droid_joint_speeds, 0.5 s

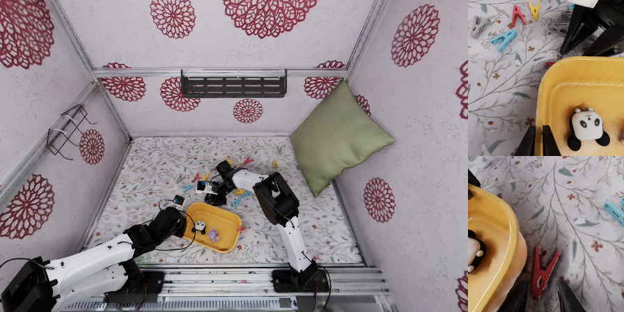R joints 35 127 86 -30 -44 -52, 314 61 27, -21 70 -68, 98 16 -13, 31. L joints -45 57 23 -15 -17 -20, 220 153 70, 65 -23 -72, -34 -94 0, 7. Camera -127 -61 883, 64 0 -77, -1 -100 0

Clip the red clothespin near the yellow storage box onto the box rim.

[0.00, 0.00, 0.00, 0.00, 0.00, 0.00, 0.65, 0.00, 0.00, 0.00, 0.00, 0.00, 0.00, 0.98]
